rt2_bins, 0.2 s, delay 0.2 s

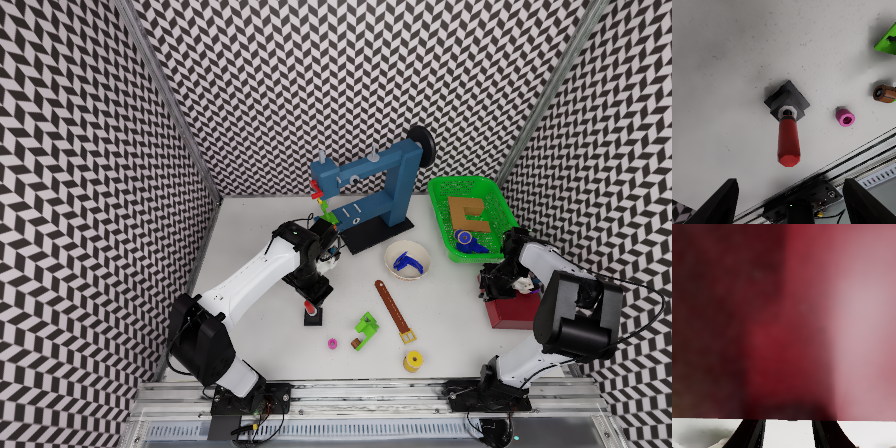R 265 -371 62, 3 8 -100, -100 6 -2, 36. L 220 153 168, 0 1 -100, -66 -75 -1, 73. Camera -120 72 884, 63 1 -78, -1 -100 -2

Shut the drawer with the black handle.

0 128 138 144 128 128 128 153 126 123 125 122 119 103 47
